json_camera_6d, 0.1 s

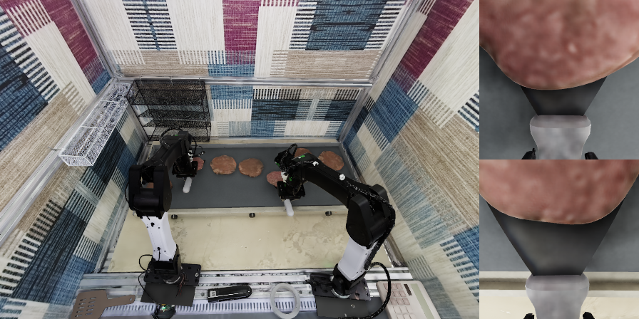R 198 166 856, -3 63 78, 100 0 4, 31. L -231 86 925, 0 61 79, 100 -2 2, 31. Camera 865, 1 -63 -77
{"right": {"position": [0.198, 0.166, 0.856], "rotation": [-0.024, -0.779, 0.626, 0.999, 0.000, 0.039], "gripper": 0.031}, "left": {"position": [-0.231, 0.086, 0.925], "rotation": [-0.025, -0.789, 0.614, 1.000, -0.018, 0.017], "gripper": 0.031}}

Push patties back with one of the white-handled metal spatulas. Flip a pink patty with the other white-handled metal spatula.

{"right": {"position": [0.205, 0.180, 0.848], "rotation": [-0.024, -0.732, 0.681, 1.000, -0.019, 0.015], "gripper": 0.000}, "left": {"position": [-0.235, 0.068, 0.948], "rotation": [-0.012, -0.801, 0.598, 1.000, -0.006, 0.013], "gripper": 0.000}}
